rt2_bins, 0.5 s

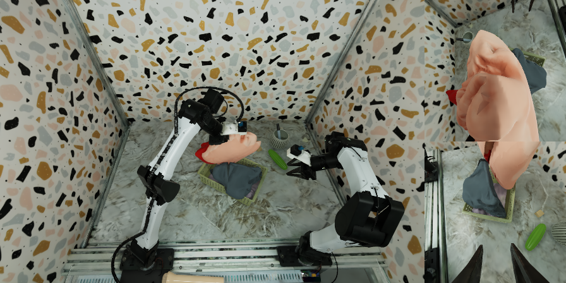R 280 -267 202, 21 68 -71, 95 -30 -1, 44. L 368 -17 288, 16 -57 -80, -96 10 -26, 12. Camera -125 62 875, 64 -2 -77, -2 -100 0

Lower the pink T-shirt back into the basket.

0 128 128 128 128 128 128 134 130 112 102 149 127 139 255
